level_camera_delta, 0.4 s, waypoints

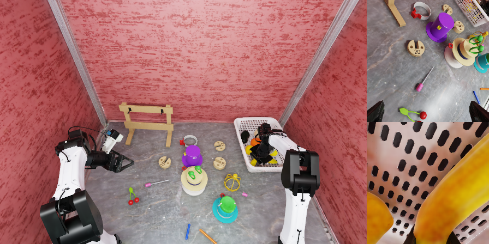R 408 866 541, -1 100 7, 51 7 -86, 23. L -235 666 421, 66 65 38, 72 -41 -56, 91. Camera 888, 1 72 69, 100 -2 0

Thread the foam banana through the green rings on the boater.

R499417501502500500490 L500500500500500500501
